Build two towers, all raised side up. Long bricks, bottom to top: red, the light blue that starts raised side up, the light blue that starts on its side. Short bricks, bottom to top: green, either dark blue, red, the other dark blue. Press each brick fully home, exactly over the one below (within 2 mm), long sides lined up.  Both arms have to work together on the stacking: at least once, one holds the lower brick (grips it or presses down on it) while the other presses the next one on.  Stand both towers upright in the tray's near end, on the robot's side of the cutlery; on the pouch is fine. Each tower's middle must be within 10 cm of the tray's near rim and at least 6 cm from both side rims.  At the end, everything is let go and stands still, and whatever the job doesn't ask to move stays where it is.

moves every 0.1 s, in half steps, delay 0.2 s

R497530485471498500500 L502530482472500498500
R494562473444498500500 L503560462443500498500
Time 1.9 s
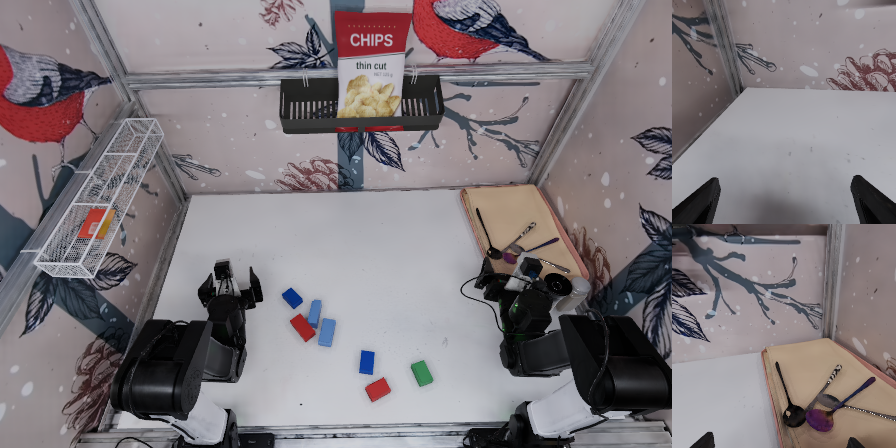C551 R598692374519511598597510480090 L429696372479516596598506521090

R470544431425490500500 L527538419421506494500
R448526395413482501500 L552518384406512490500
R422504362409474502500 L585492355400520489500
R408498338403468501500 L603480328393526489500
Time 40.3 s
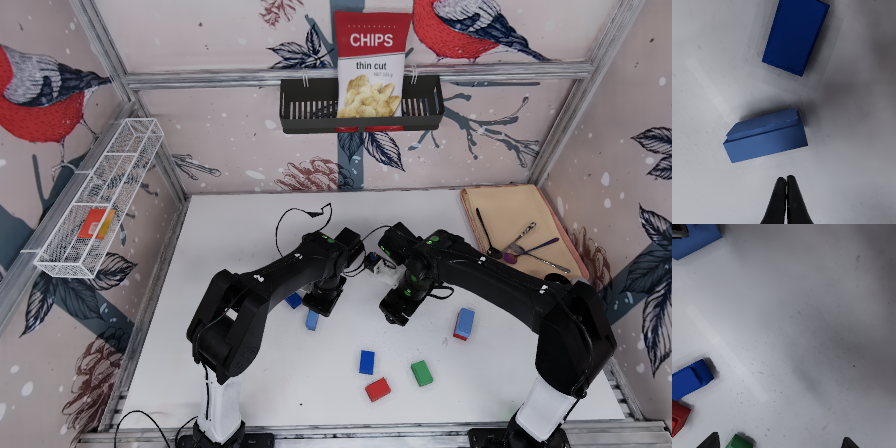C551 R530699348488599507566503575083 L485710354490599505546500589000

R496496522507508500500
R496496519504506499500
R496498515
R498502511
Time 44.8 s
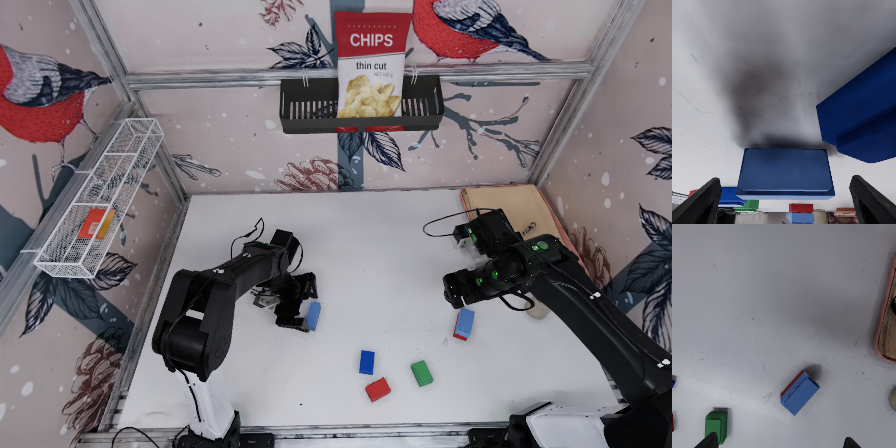C551 R564679347491595530596500527085 L478717353542590491520501598088

L509502496500502500495
L509502496500502500495
L509500496500502500490
L509500496500502500493
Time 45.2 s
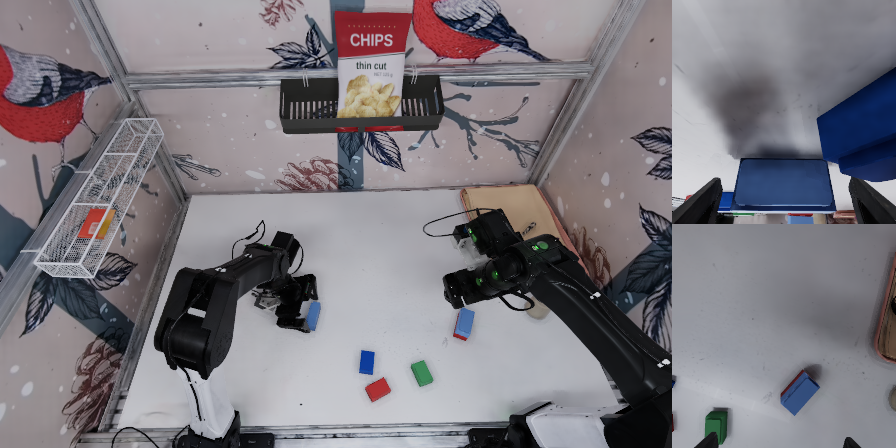C551 R564679347491595530596500527085 L478718353542590491519501598086

L508500497500502500488
L503500498500502500492
L500500500500500500460
L500500500500500500460
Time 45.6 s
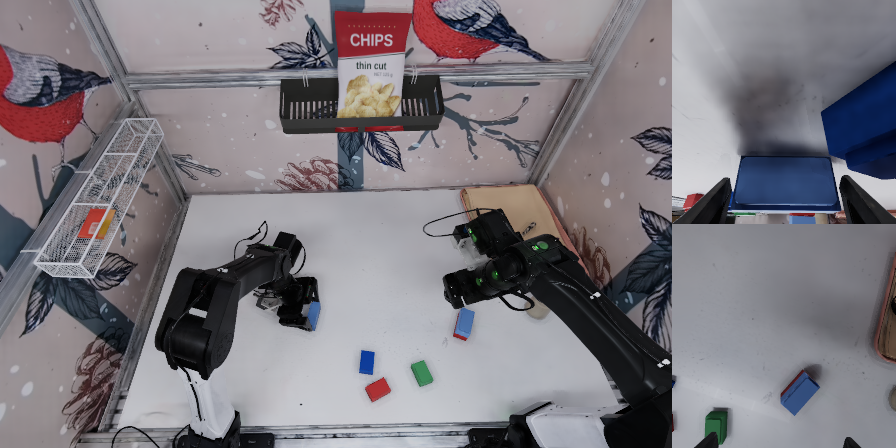C551 R564679347491595530596500527085 L479718352542590490520501598072

L500500500500500500460
L500500500500500500460
L500500500500500500460
hold
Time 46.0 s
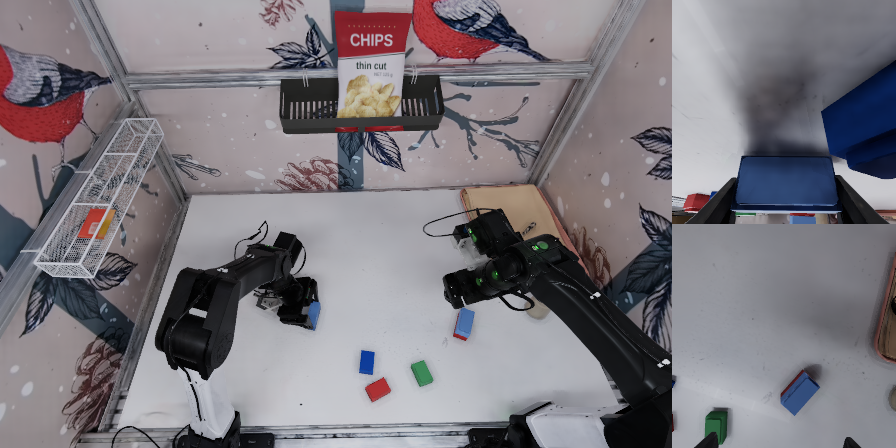C551 R564679347491595530596500527085 L479718352542590490520501598063

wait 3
L494476492497500502490
L490452482492500506490
L487440487496504512490
L483434497504506519490
L482448502514516541490
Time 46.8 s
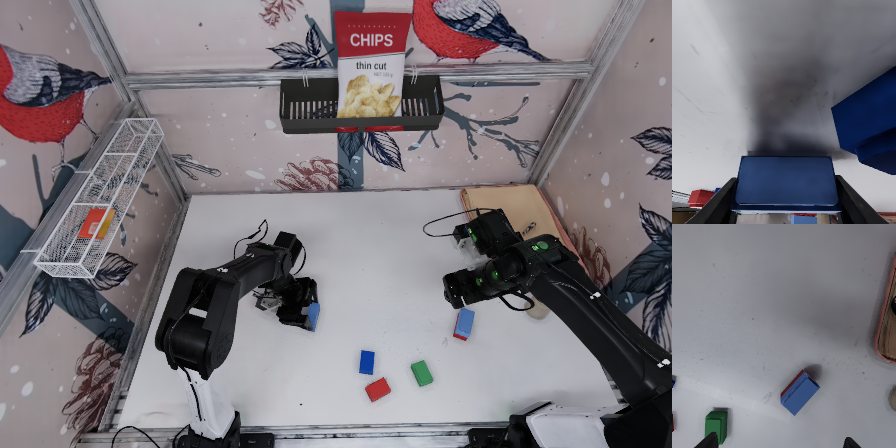C551 R564679347491595530596500527085 L479717351541590487520504598063

L482464505521526559490
L490476510529536574490
L490482514534540586490
L492490520541542588490
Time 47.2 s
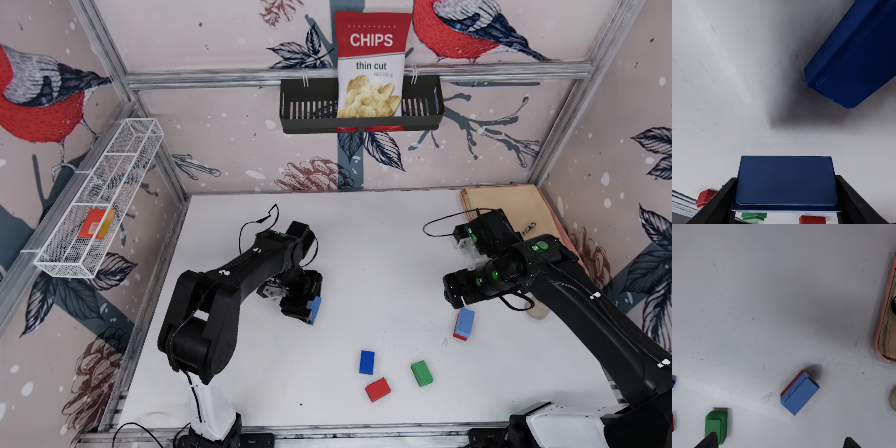C551 R564679347491595530596500527085 L480710352525596491529502596063

L494492523547542589490
L498488528556540585490
L502482535564540580490
L510480536570540573490
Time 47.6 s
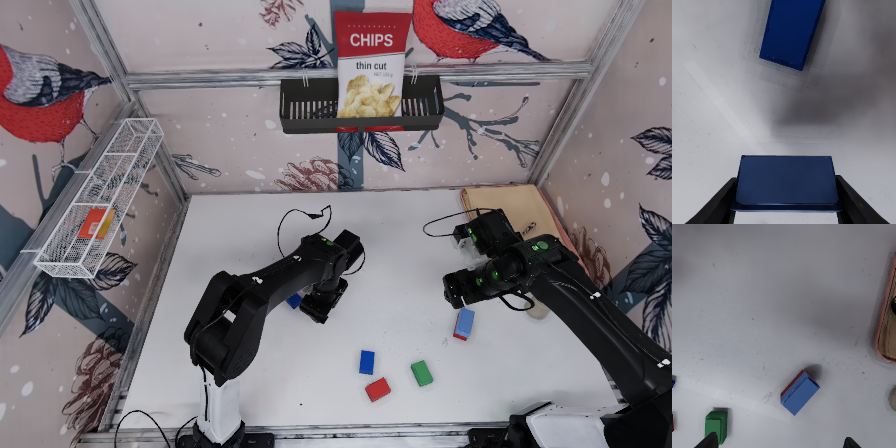C551 R564679347491595530596500527085 L486711352487599508553500585063

L517480539574540566490
L517492532571536558490
L516498528568534550490
L513510523556528539490
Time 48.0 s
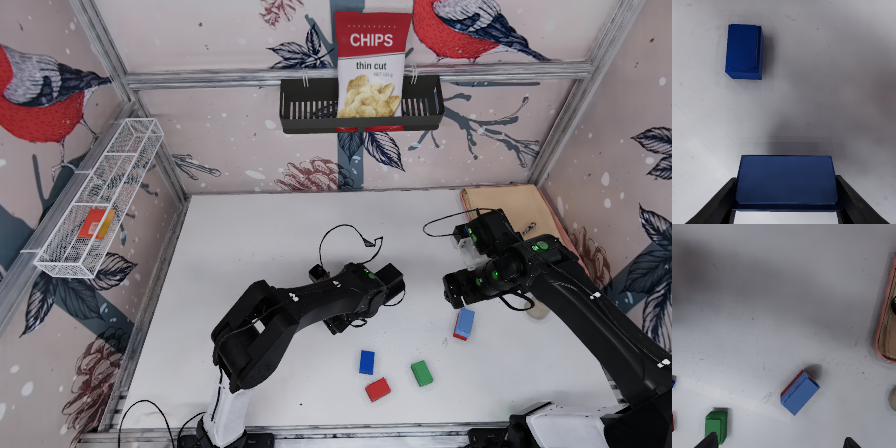C551 R564679347491595530596500527085 L492712353463583541573498569063

L511518519548524530490
L500522514529514521490
L491522508517508518490
L492504510511504512490
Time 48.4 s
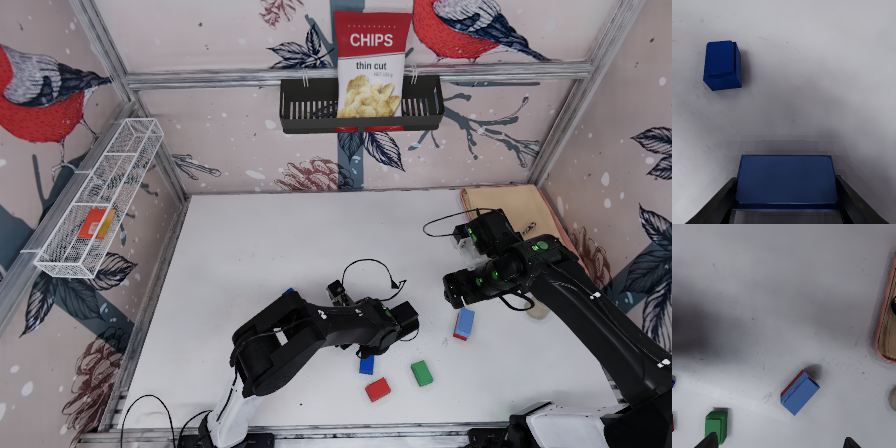C551 R564679347491595530596500527085 L494718352458566563583499556063

L493500507507504510490
L492500506505502507490
L493500505505502507490
L493500505503502508518
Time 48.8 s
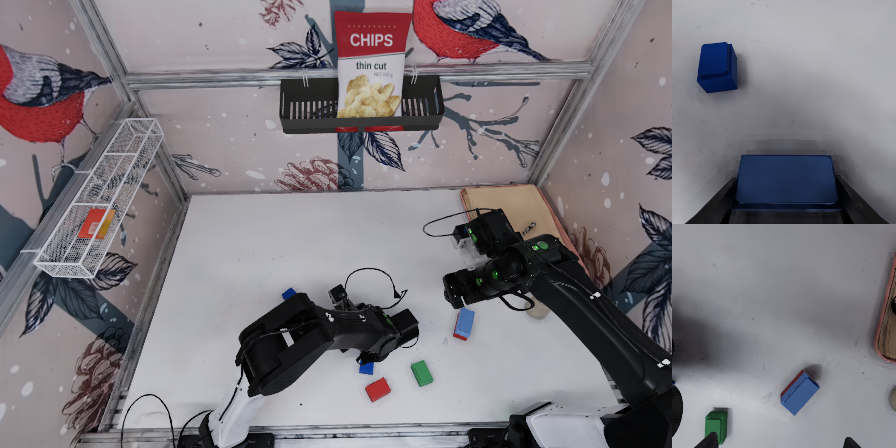C551 R564679347491595530596500527085 L494719353457561566584499555063

L493500505503502508518
L495500503502502506517
L495496503503502505500
L496490505
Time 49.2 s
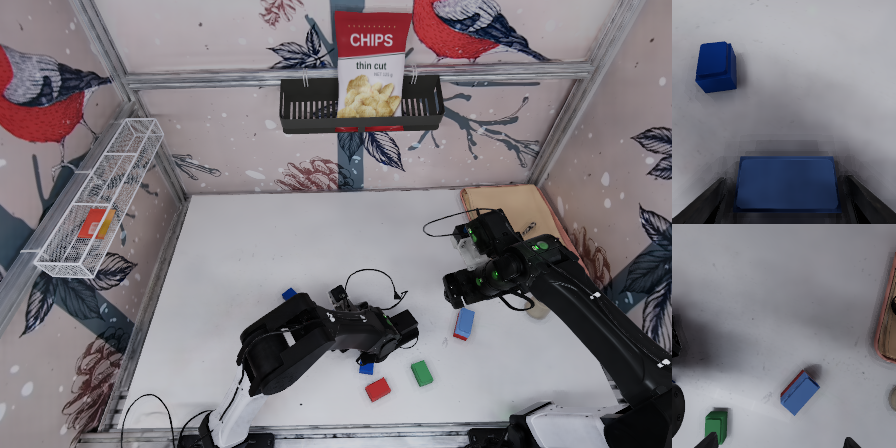C551 R564679347491595530596500527085 L494720353456561566584500555079

L498490504
L498492504
L499494503
L506476491498502501500
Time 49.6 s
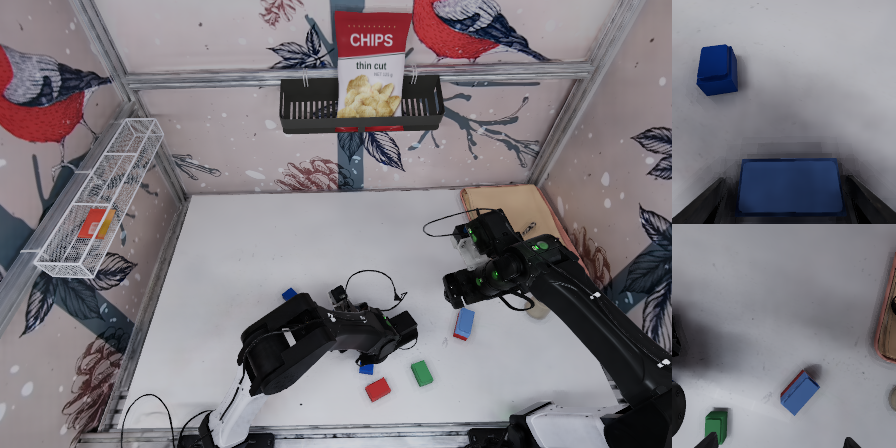C551 R564679347491595530596500527085 L493720353456559567584502554080

L514458481496504501500
R485494503500502500500 L517452479488522496500
R469488504498504501500 L524448481481540486500
R427502511498500501500 L486450469465568485500
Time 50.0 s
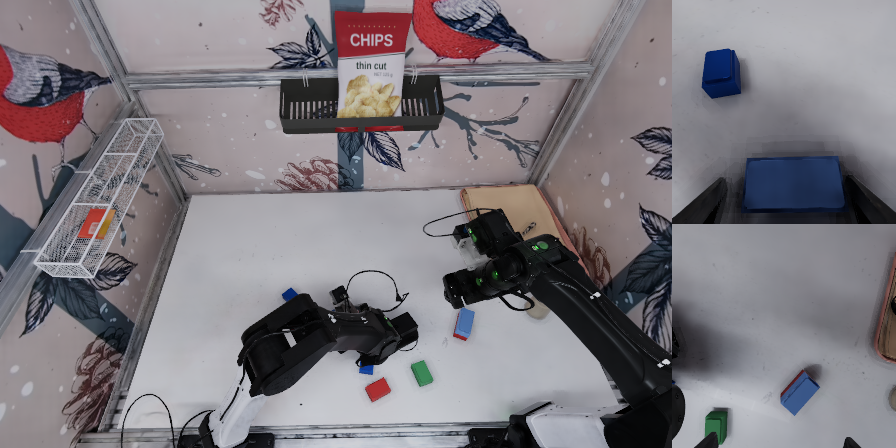C551 R564679347491595531596500527085 L493719352456559568585504552080

R395516521497496502500 L462460458452592487500
R367542521493492500500 L429468442440608490500
R352552524493490500500 L421470435434616492500
R346556523494488499500 L423470427434622492500
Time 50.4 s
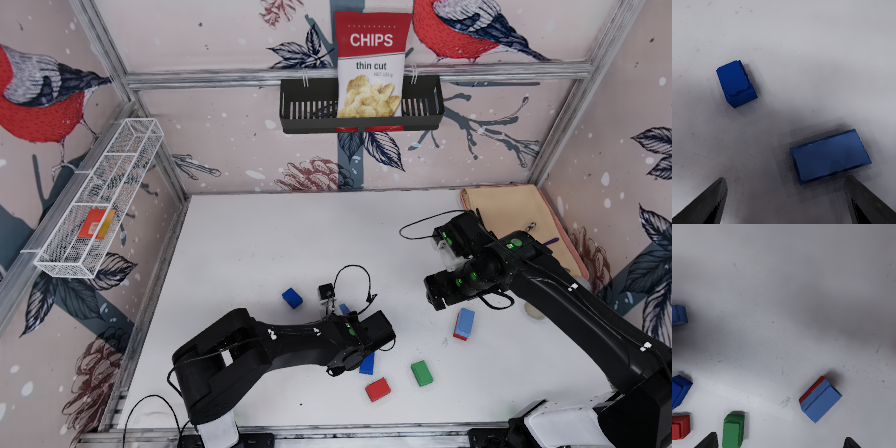C551 R552681347490596527595500532085 L484711345477571566597509525080

R348556522494488499500 L422472415435628494500
R351558520494488499500 L417470414438624499500
R353560519493486497500 L414468413442620501500
R366558517493486497500 L424458431452608501500
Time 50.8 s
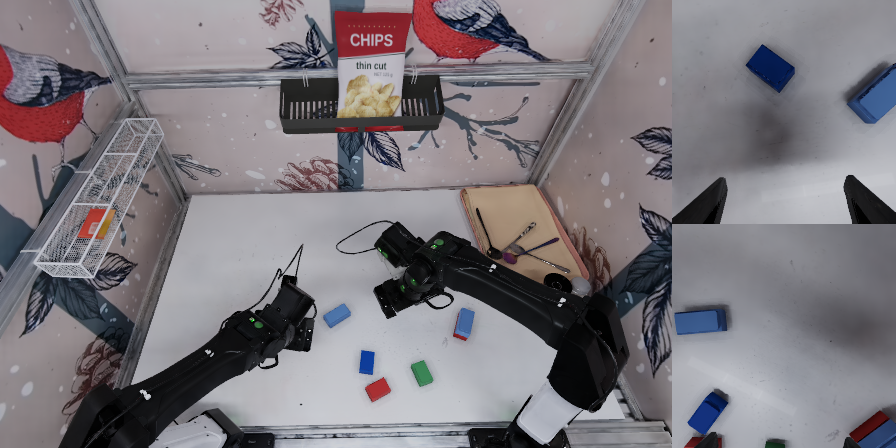C551 R527693348491598519591500542085 L463704338503589546597507479080

R376556514492488496500 L431446453464596500500
R400548510495490496505 L446452467474578501500
R418544508496492498505 L455460477481562501500
R448538502496496498500 L474468491491540497500
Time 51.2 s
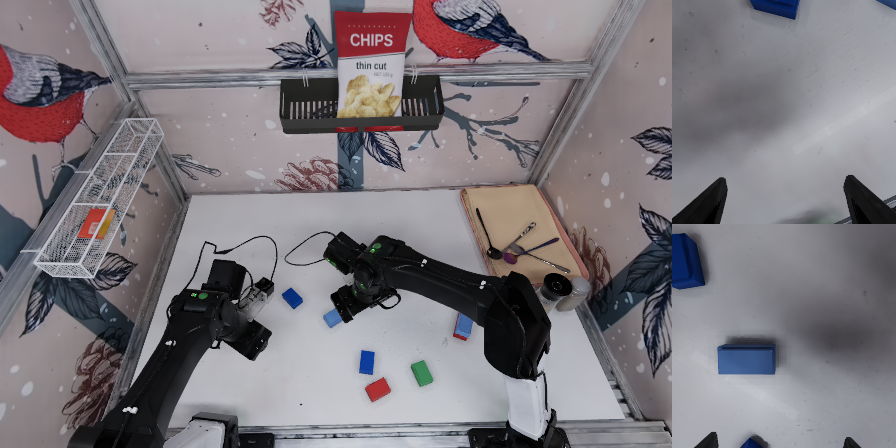C551 R505703351492598515586499550086 L443699331509598518581503442080

R471534500 L488472503498522494500
R486522500 L503480508503512491500
R492514498 L508482509505506489500
R492510498 L511484509505504489500
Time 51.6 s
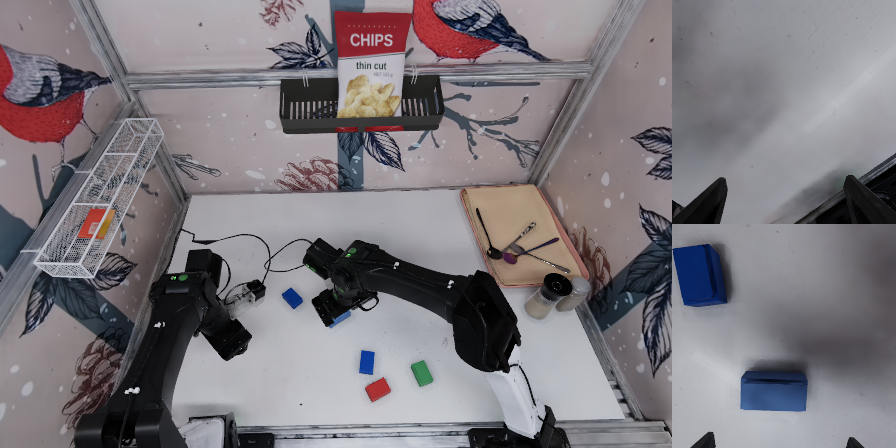C551 R497708352492599514585499553089 L436695329508599509570501428080

R492508498 L514484510507502488500
R492508498 L513484513507500488500
R492508498 L513484513507500488500
R493508497 L515486511507500488500
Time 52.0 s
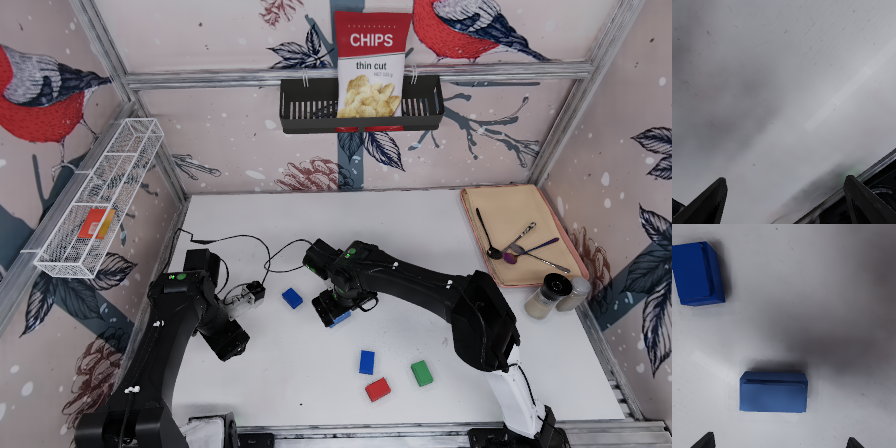C551 R497709352492599514585499553089 L436695329508599509568501426080

R498506497 L512492507503500491500
R498502497 L509496503503500493500
L504498502
hold
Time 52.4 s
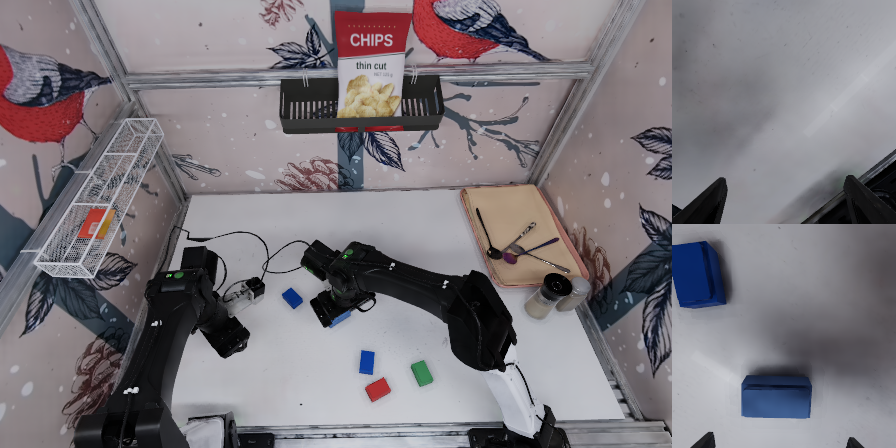C551 R496710352493599514585499552089 L437694330512599511568500426080

hold
hold
hold
R490518507501498502500
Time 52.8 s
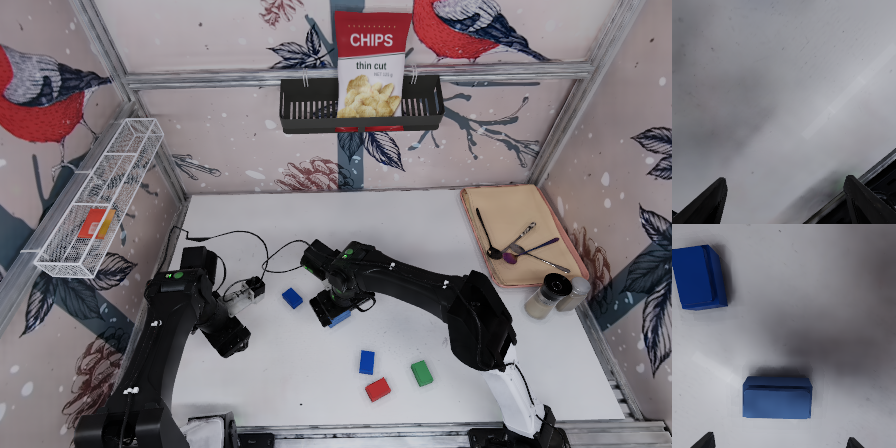C551 R496710352492599514585499552089 L438694330513598511568499426080

R480536514502498503500
R479552512
R484558511
R495548503500498500500
R505542497
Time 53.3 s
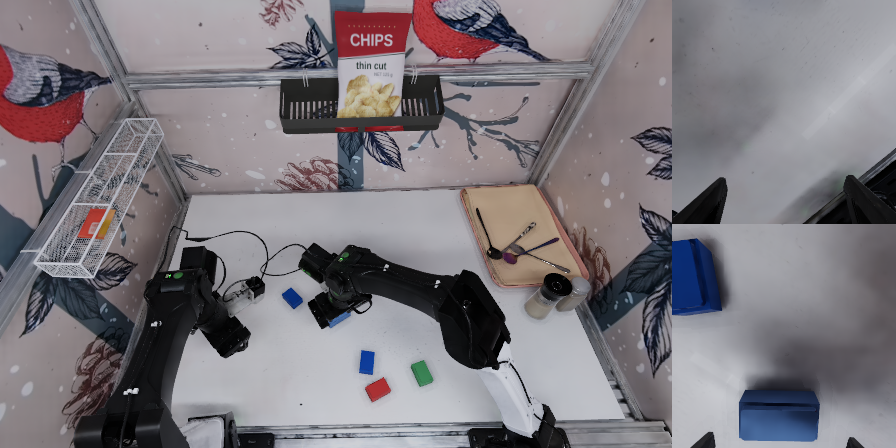C551 R494715353493599514585499552089 L438693330513598511568499426080

R507528495
R505518497
R502508499499498498495
R502506499499498498495
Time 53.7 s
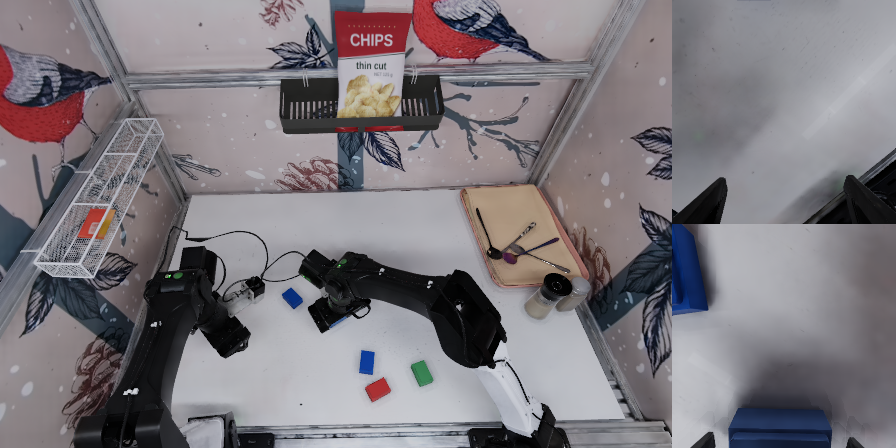C551 R494720353493599513585499552089 L438693330513598511568499426080

R503506498499498498491
R502502499500498500493
R502500499500498500488
R502500499500498500491
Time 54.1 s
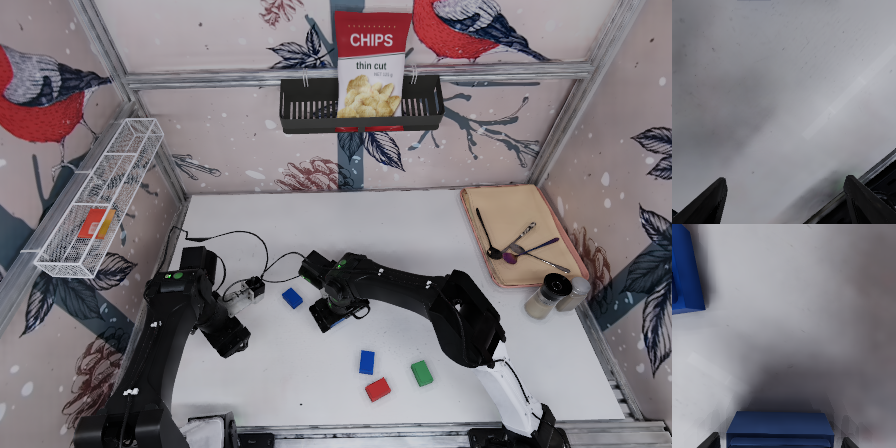C551 R494721353493599513585499552080 L438693330513598511568499426080

R502500499500498500460
R502500499498500501460
R502500499498500501460
R502500499500500500460
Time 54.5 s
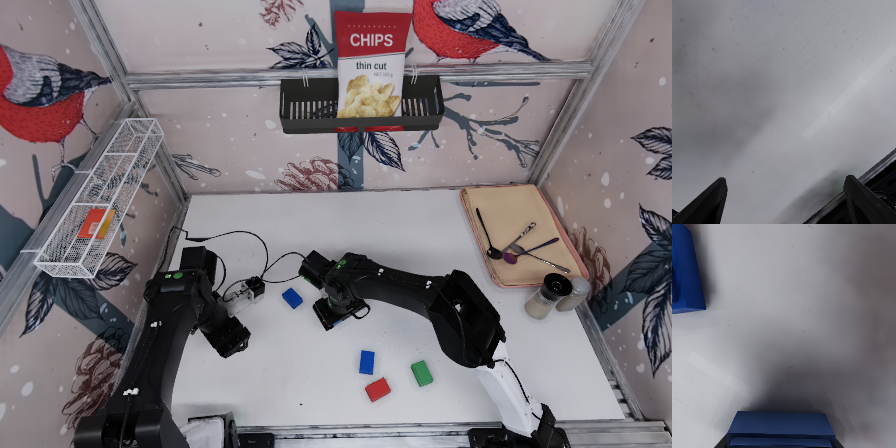C551 R494721353493599513585499553063 L438693330513598511568499426080

R504500499500500500460
R512472497499492498490 L509492516500494500500
R522446493498484497490 L517482535503490501500
R564424490500468500490 L544492574506490501500
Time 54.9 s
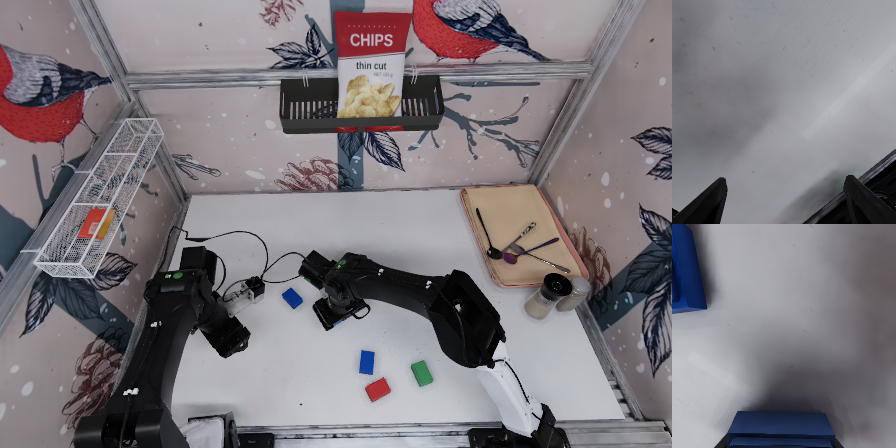C551 R494721353493599513585499553063 L438693330513599511568499427080

R602406493503456505490 L565510606507490500500
R646402494506448508490 L585536624504492499500
R659410502507444510490 L591548632503492498500
R665436493506438508490 L588548624506494498500
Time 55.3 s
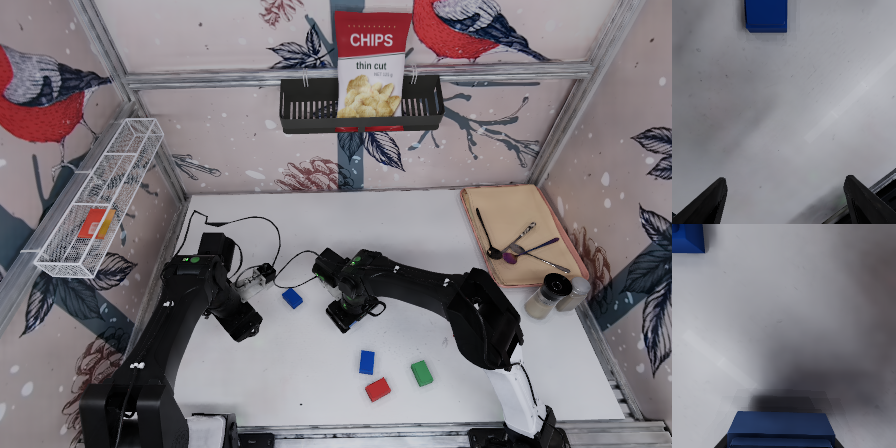C551 R506715350494599508576499565063 L444694340512599512568500427080

R664456484503434505490 L582544616506494498500
R665466479503434505490 L567538595506496498500
R662464478503436505490 L557536580
R652466481503442505490 L538534549502498499500
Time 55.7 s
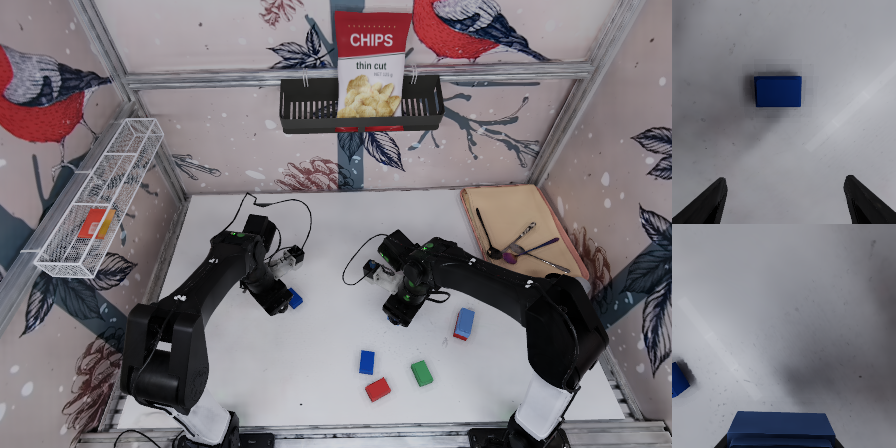C551 R536707349490599506559501581063 L457702357512599510568500427080

R643472482503446505490 L527534525498500501500
R616482486502458503490 L518522512
R597490486502468503490 L513514508
R559500486501480504490 L513508508
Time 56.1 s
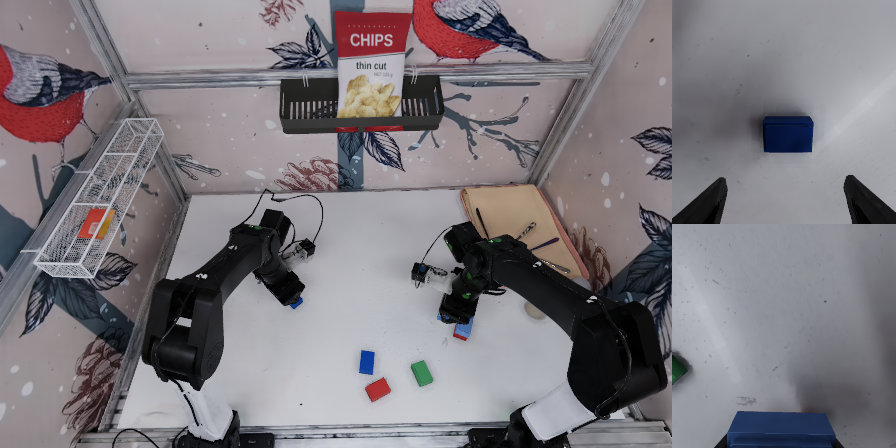C551 R563703348487599506542500591063 L462707364512599510568500427080

R531510486498490504490 L512506507
R509504489499494506490 L512506507
R499496496 L512506507
R497490499 L509506506
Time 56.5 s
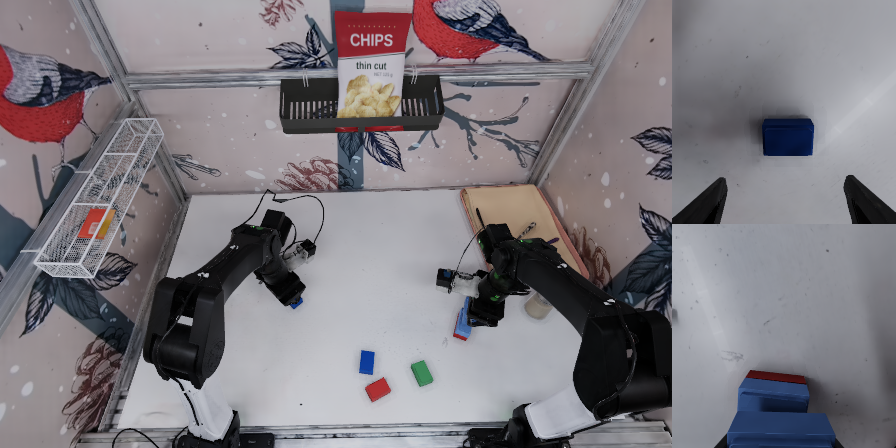C551 R574705347487599503534501594063 L462708364512599511568500427080

R497490499 L505504504
R496490498
R496490498
R498490497
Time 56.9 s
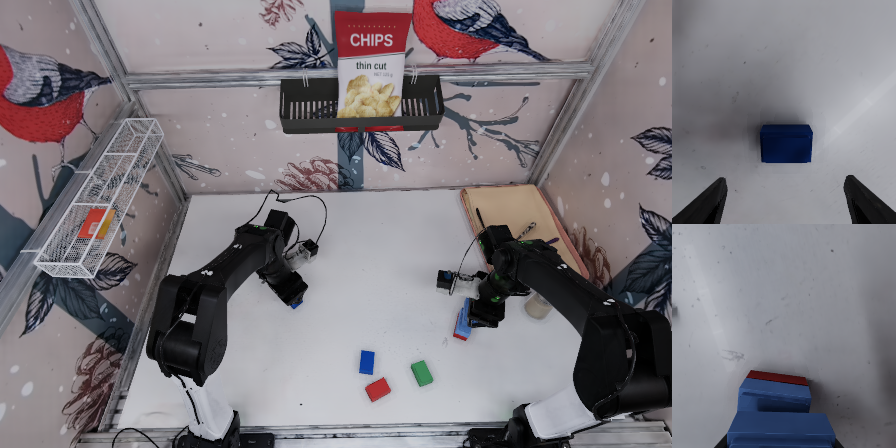C551 R574706347486599503533501594063 L463709365512599510568500427080

R498492497
R499494496
R499496496
hold
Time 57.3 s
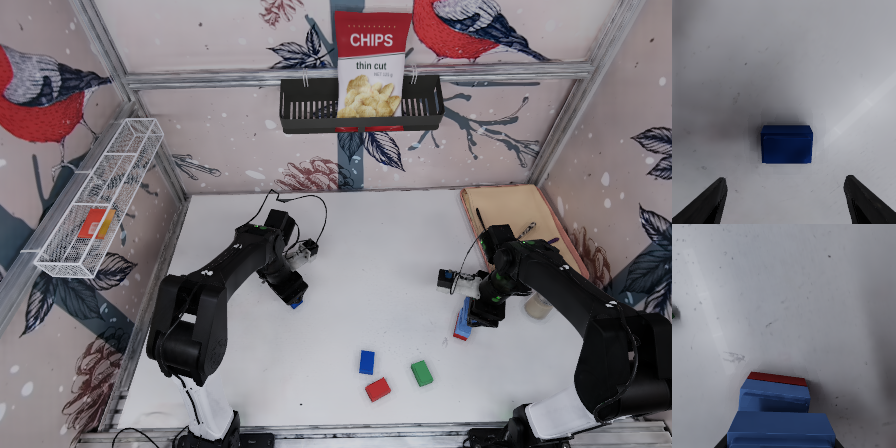C551 R574705347485599504533501594063 L463709365512599511568500427080

hold
hold
hold
hold
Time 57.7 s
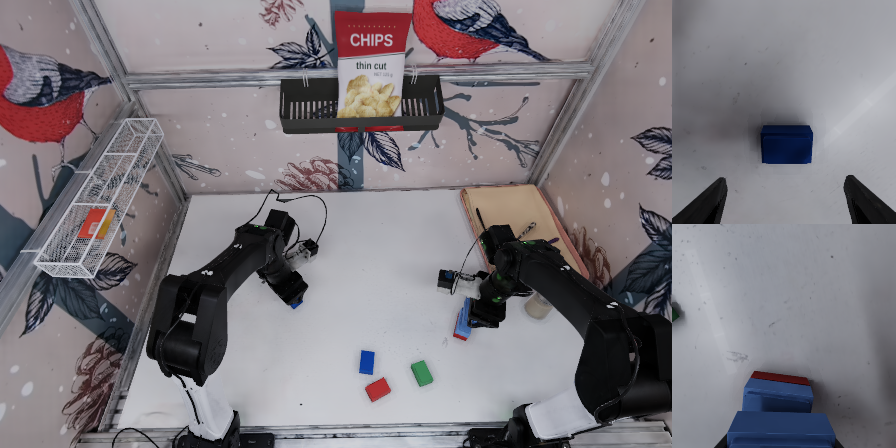C551 R574704346484599504533502594063 L463709365512599510568500427080

hold
R497508507506514501490 L504518509504500499500
R493516512511528505490 L509536520508498497500
R495526503508524504490 L509554516506498498500
R496530498502514503490 L505568504
R495522503501506502490 L500560493496498501500
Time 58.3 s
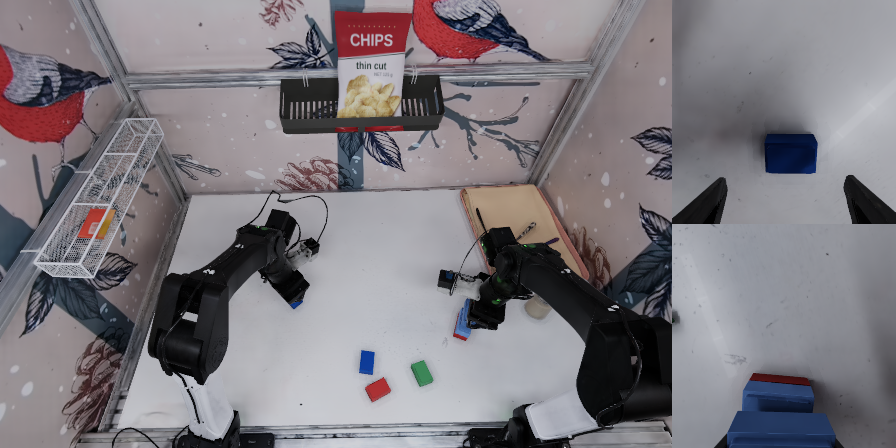C551 R574706346484599506538501592063 L464711367512598513568501427080

R496514505 L498548489494500502500
R496508508 L497528492
R498508504 L498518489
R498508504 L497510488497500499490
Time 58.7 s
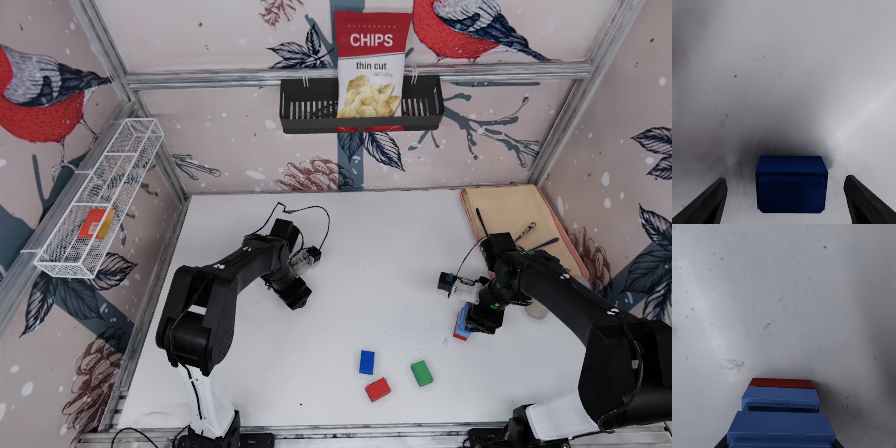C551 R574708345484598507542500591063 L465719367512599512568500427080

R498508504 L497510488497500499490
R497508502 L497510488497500499487
R498508501 L497508488496500501492
R500508500 L498506489497500499486
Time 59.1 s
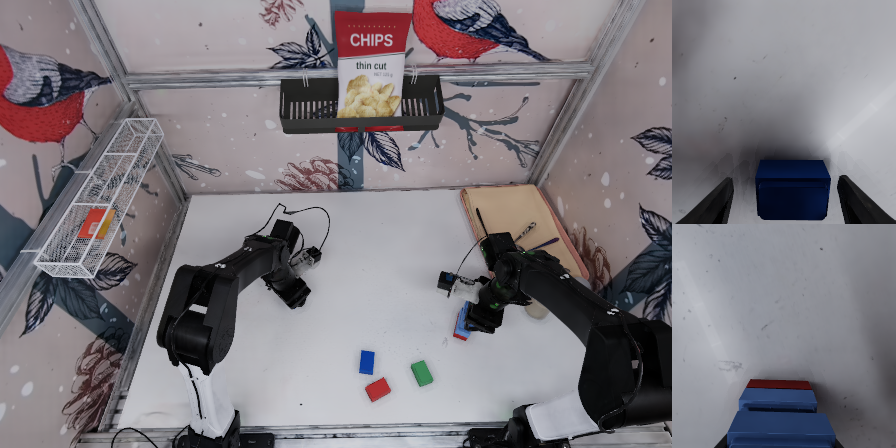C551 R573708346484598508542500591063 L465720368512599512568500427069

R499506498 L498502494498500501490
R499504498 L498500494498500501460
L499498498500500500460
L499496498500500500460
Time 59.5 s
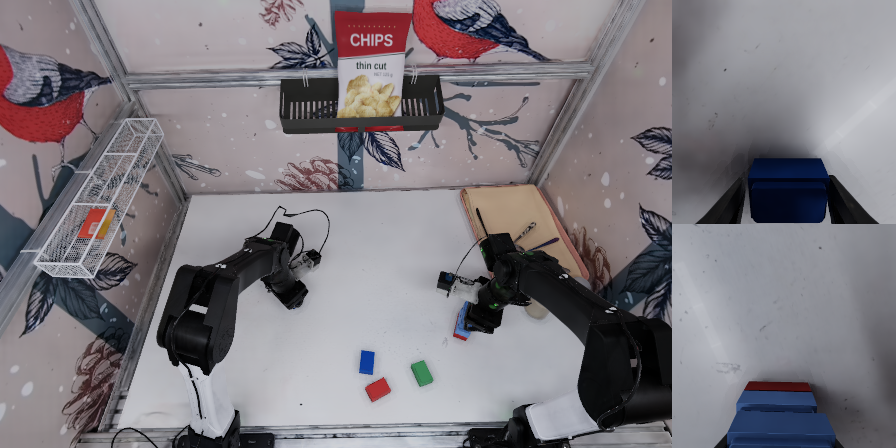C551 R573709346483598508543500590063 L464721366512599510568500427051

L499498498500500500460
L499498498500500500460
L501474484496508501490
L504448471491516501490
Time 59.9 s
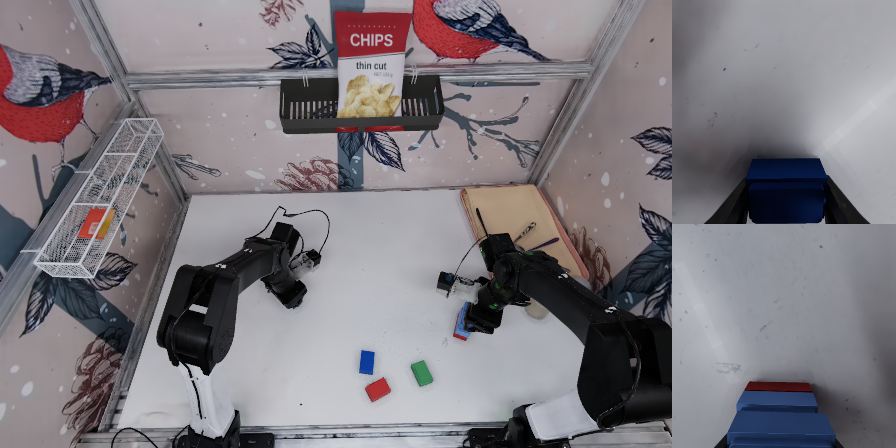C551 R573709346483598508543500590063 L464721366511599510568500427047

L531432450496544501490
L557420439502570496490
L582432422505590494490
L589448410504598495490
L587468401501600497490
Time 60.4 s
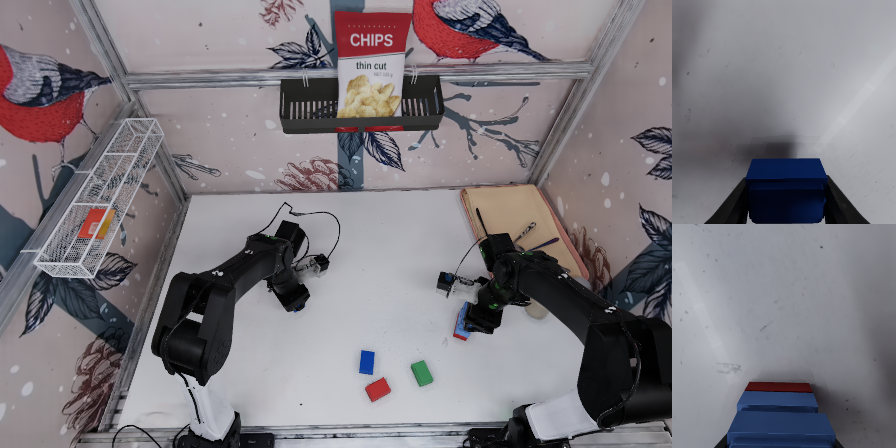C551 R573709346483598508543500590063 L469713359512599506552499414047

L583480395496600498490
L580484394496600498490
L578484395496600498490
L578484395498600497490
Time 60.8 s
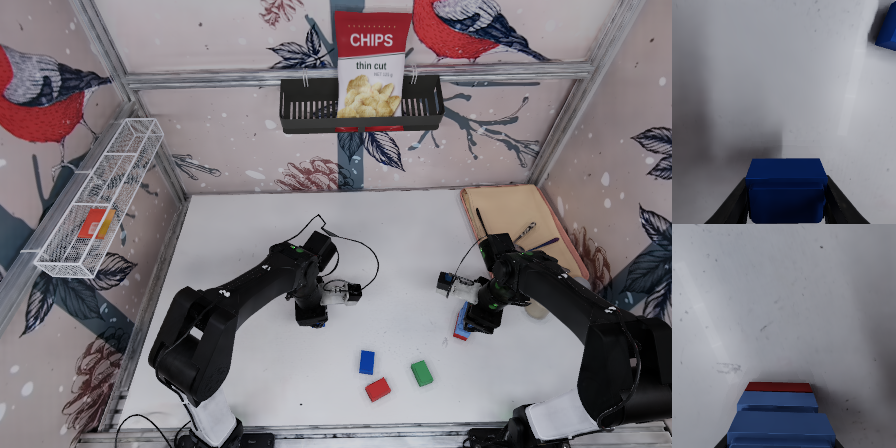C551 R573709346483598508543500590063 L484708345515599500503500400047

L578482395498598497490
L580482401498596497490
L584482406497596495490
L579488417497586495490
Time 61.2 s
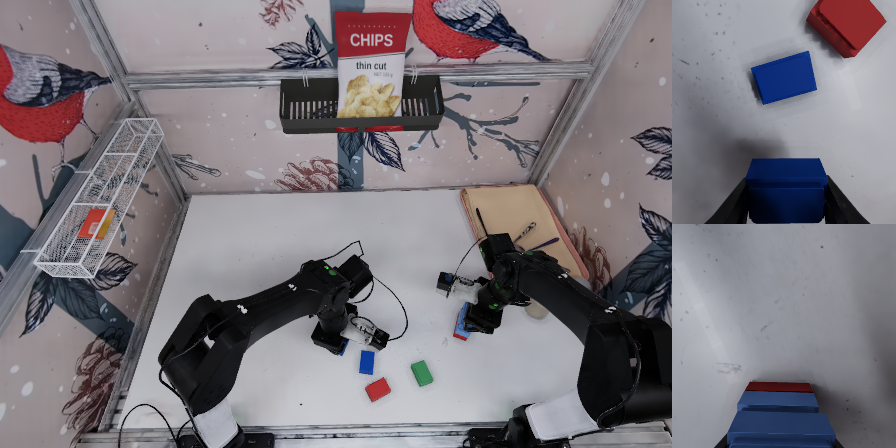C551 R573709346483598508543500590063 L498707328512599492453499412047

L571500423494578499490
L557506434496564501490
L553508447496552498490
L533514463496534501490
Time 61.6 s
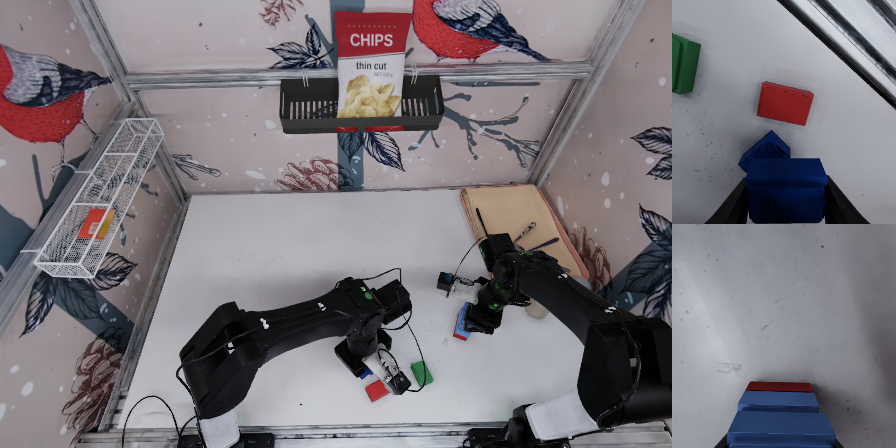C551 R573709346483598507543500590063 L511706315509599488420500441047

L519518475494520502490
L511514488496510501490
L508506494494504499490
L508502494
